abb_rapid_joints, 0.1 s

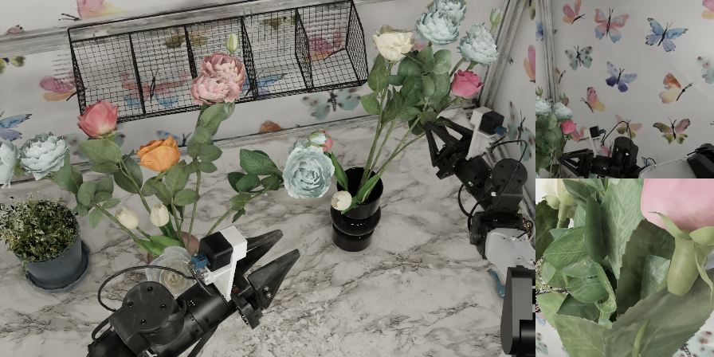R joints -13 91 54 48 -35 25, 470 -325 316, 92 35 16, 38 -86 -33, 33. L joints -65 63 106 -32 1 -2, 111 55 605, 41 -89 19, -91 -41 2, 33. Camera -377 176 1460, 57 -12 -81, -21 -98 0
T_ROB_R: MoveAbsJ [-13.5,91.3,53.7,48.2,-34.7,24.8], vmax, fine, tool0;
T_ROB_R: g_MoveTo 33.1;
T_ROB_L: MoveAbsJ [-65.0,62.9,106.0,-31.7,0.7,-2.3], vmax, fine, tool0;
T_ROB_L: g_MoveTo 33.3;

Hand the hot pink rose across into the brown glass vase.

T_ROB_R: MoveAbsJ [-12.0,94.3,55.7,48.0,-32.7,23.3], vmax, fine, tool0;
T_ROB_R: g_MoveTo 32.6;
T_ROB_L: g_MoveTo 32.3;
